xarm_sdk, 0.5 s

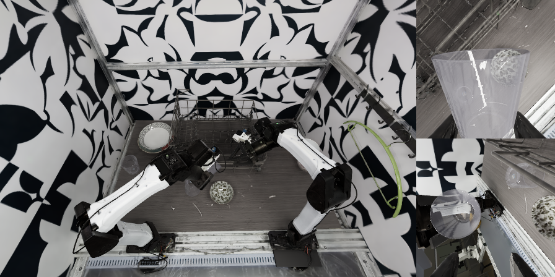R 253 -52 265, -27 86 -43, 14 -41 -90, 50. L 197 80 261, 37 -28 -88, -72 -69 -9, 56. Camera -129 63 888, 63 -1 -78, -2 -100 0
right.set_servo_cartesian([252.9, -51.6, 264.7, -115.4, -0.4, 17.9])
right.set_gripper_position(492)
left.set_servo_cartesian([197.2, 80.0, 260.6, -174.5, -27.3, -49.0])
left.set_gripper_position(548)

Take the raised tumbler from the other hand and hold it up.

right.set_servo_cartesian([252.9, -51.6, 264.9, -115.3, -0.3, 17.9])
right.set_gripper_position(493)
left.set_servo_cartesian([191.3, 56.4, 260.2, -176.2, -37.3, -53.6])
left.set_gripper_position(493)
